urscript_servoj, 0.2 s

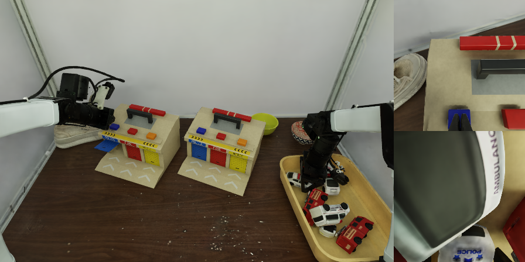R joints 5 118 81 -55 -8 113, 361 -347 19, -6 12 -99, -95 30 9, 58. L joints -9 105 79 -15 10 8, 507 289 173, 71 -28 -64, -37 -93 0, 0. Camera -177 16 669, 78 -1 -63, -1 -100 0
servoj([0.0930, 2.0599, 1.4050, -0.9638, -0.1346, 1.9718]) # right
rq_move(86) # right
servoj([-0.1609, 1.8312, 1.3835, -0.2585, 0.1680, 0.1458]) # left
rq_move(255) # left

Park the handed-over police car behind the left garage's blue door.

rq_move(96) # right
